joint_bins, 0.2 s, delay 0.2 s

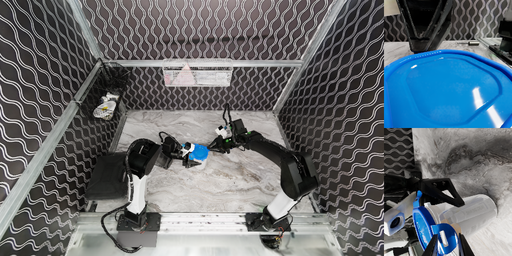R joints 22 98 68 -27 -45 37, 329 -43 147, 9 80 -60, 2 -60 -80, 22. L joints -21 119 45 57 74 16, 304 15 93, -10 -99 -9, -100 10 1, 76. Camera -126 58 886, 63 0 -78, 0 -100 0

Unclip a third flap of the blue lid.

120 124 124 134 122 122 160 128 129 128 129 128 128 93
